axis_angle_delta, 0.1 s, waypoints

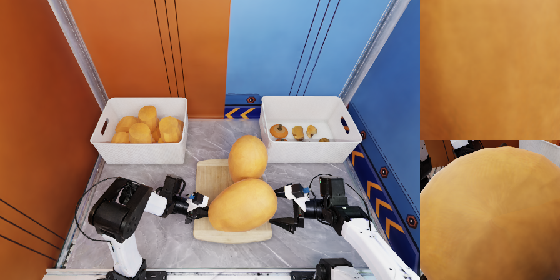R 189 -142 170, 17 95 -26, 98 -19 -5, 93. L 217 55 49, -16 -96 -25, -98 17 -4, 8. Camera -129 57 873, 65 1 -76, 0 -100 -1

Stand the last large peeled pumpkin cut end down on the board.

right position: -0.3 0.7 0.9; rotation: 0.53 -0.83 0.18 3.1; gripper: 9.3
left position: -1.0 2.1 0.3; rotation: -0.93 -0.03 -0.37 2.0; gripper: 1.2
